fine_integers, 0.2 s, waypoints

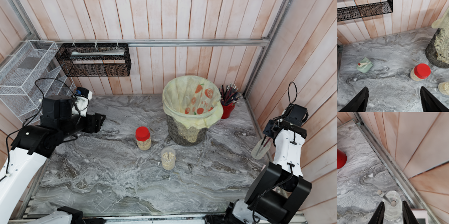R 320 -535 197, 51 -35 -78, -58 -82 -1, 28. L 326 218 334, 78 -21 -59, -26 -97 -1, 75. Camera -121 -57 885, 64 -1 -77, -3 -100 -1
31984,-53452,19696,26694,-8564,9329,2826,32619,21823,33357,26799,-3605,13601,7463

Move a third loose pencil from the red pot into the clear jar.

31194,-52997,19710,26743,-8405,9177,2880,32617,21826,33351,26804,-3604,13597,7460
